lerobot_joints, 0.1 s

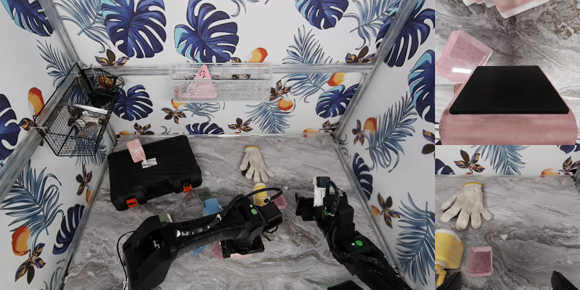R joints 16 45 27 -9 14 7, 298 -263 178, 89 0 -45, 0 -100 0, 80. L joints -66 110 90 -70 -1 -73, 155 -20 100, 2 2 -100, 13 -99 -2, 77. Camera -96 56 872, 67 -1 -74, -2 -100 0
{"right_j1.pos": 16.1, "right_j2.pos": 45.2, "right_j3.pos": 27.4, "right_j4.pos": -8.9, "right_j5.pos": 14.2, "right_j6.pos": 6.8, "right_grip.pos": 86, "left_j1.pos": -66.2, "left_j2.pos": 109.8, "left_j3.pos": 90.1, "left_j4.pos": -70.4, "left_j5.pos": -1.4, "left_j6.pos": -72.8, "left_grip.pos": 83}

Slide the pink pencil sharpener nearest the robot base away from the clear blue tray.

{"right_j1.pos": 16.1, "right_j2.pos": 45.2, "right_j3.pos": 27.4, "right_j4.pos": -8.9, "right_j5.pos": 14.2, "right_j6.pos": 6.8, "right_grip.pos": 87, "left_j1.pos": -68.0, "left_j2.pos": 118.1, "left_j3.pos": 99.2, "left_j4.pos": -71.1, "left_j5.pos": -0.2, "left_j6.pos": -59.8, "left_grip.pos": 38}
